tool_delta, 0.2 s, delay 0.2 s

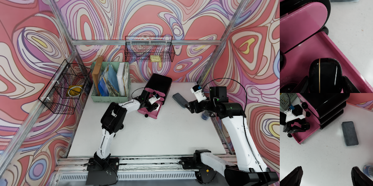R 320 589 408, -27 73 63, 92 0 39, 73. L 116 816 541, 63 71 32, 46 -1 -89, 47. Camera 881, 0 77 64, 100 0 0

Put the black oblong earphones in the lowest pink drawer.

R500500500500500500501 L506494530499504502487
